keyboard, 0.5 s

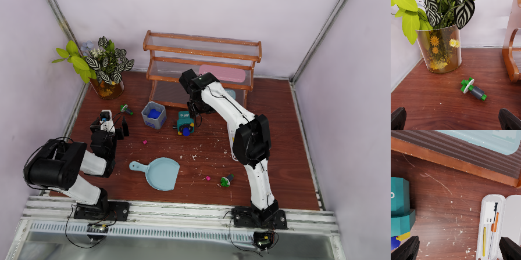R 69 742 533, 23 92 31, 96 -28 11, 86. L -339 772 503, -15 16 98, 99 10 13, 96. Camera 883, 2 86 51, 100 -2 0

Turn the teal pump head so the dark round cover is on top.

R> a66 f23 w25 i1 j10 x1
